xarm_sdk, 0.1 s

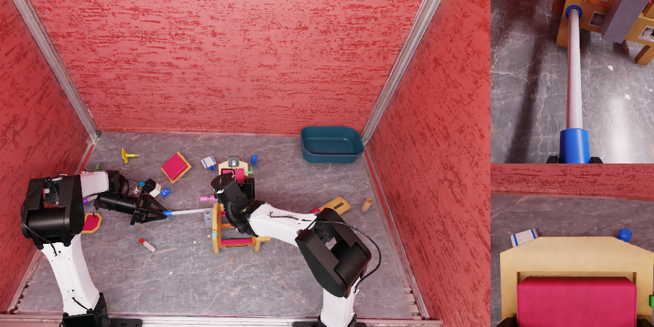R 415 -30 135, 90 7 -44, 8 -100 1, 70. L 332 198 51, -2 -89 -45, -96 -11 26, 17. Camera -117 -55 872, 63 -1 -78, 1 -100 2
right.set_servo_cartesian([415.1, -30.4, 135.4, 178.5, -64.0, 5.8])
right.set_gripper_position(667)
left.set_servo_cartesian([331.7, 198.1, 51.0, 150.0, -58.7, -57.0])
left.set_gripper_position(165)

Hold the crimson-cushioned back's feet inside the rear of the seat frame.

right.set_servo_cartesian([414.2, -28.4, 134.4, 179.8, -63.8, 5.4])
right.set_gripper_position(565)
left.set_servo_cartesian([340.5, 190.4, 49.7, 150.1, -59.4, -60.3])
left.set_gripper_position(22)
